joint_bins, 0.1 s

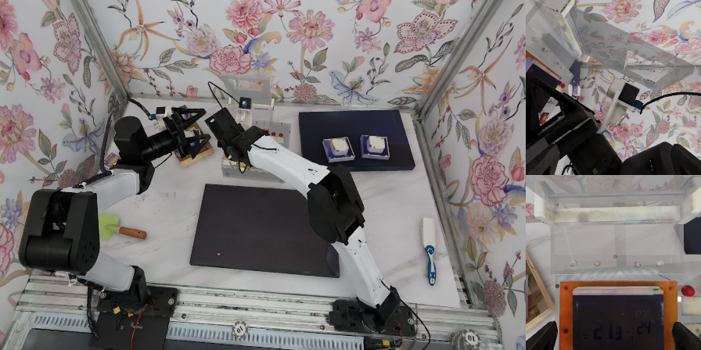R joints 49 131 118 -37 37 39, 456 64 155, 79 -2 -62, -6 -100 -4, 94. L joints -1 87 43 43 52 -91, 395 164 255, 60 -80 -1, 2 1 100, 93. Camera -149 -29 865, 55 4 -83, 7 -100 1

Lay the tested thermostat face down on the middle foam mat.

128 128 127 128 128 129 255 128 128 128 128 128 128 255
